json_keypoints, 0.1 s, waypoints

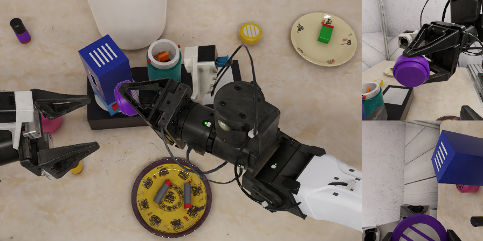R 268 55 243, 49 85 -18, 6 -24 -97, 51. L 235 128 226, 25 -96 9, -97 -25 1, 71. Camera 3 -2 745, 41 -2 -91, -1 -100 2
{"right": {"points": [208.8, -47.5, 264.6, 265.9, 63.0, 277.8, 270.1, 46.2, 208.7]}, "left": {"points": [204.6, 243.9, 214.9, 190.8, 116.8, 226.5, 278.7, 139.7, 225.6]}}

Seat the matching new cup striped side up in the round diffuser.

{"right": {"points": [232.2, -49.1, 290.6, 289.7, 51.9, 257.2, 294.3, 36.8, 232.4]}, "left": {"points": [205.3, 244.5, 214.0, 191.1, 117.3, 225.5, 279.8, 140.4, 224.7]}}
